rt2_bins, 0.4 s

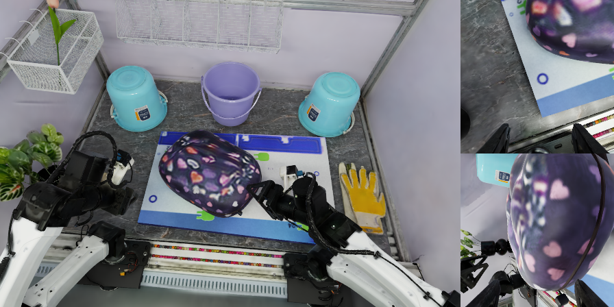R 162 -99 153, 46 76 -45, -8 -48 -88, 69. L 122 260 182, 47 -17 -86, -34 -94 0, 57. Camera -154 -32 865, 53 2 -85, 7 -100 2

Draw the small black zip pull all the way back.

0 120 135 130 89 103 167 61 128 128 128 128 128 128 93
